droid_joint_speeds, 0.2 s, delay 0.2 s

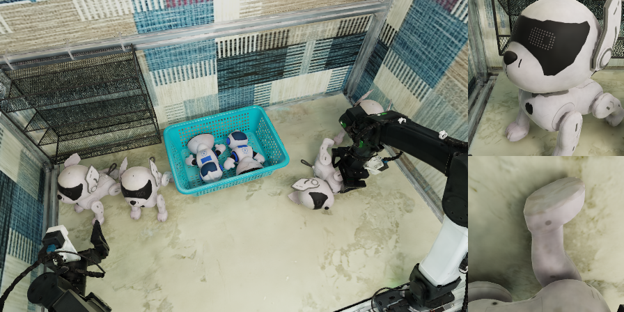R joints 1 108 82 -62 -9 104, 356 -272 60, 1 16 -99, -97 23 2, 88. L joints 37 107 33 68 41 3, 406 469 118, 99 -7 -10, -7 -100 2, 91. Camera 35 182 823, 54 -19 -82, -32 -95 1

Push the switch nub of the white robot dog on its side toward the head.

[0.00, 0.00, -0.02, 0.01, 0.00, -0.01, 0.24, 0.00, 0.00, 0.00, 0.00, 0.00, 0.00, 0.00]
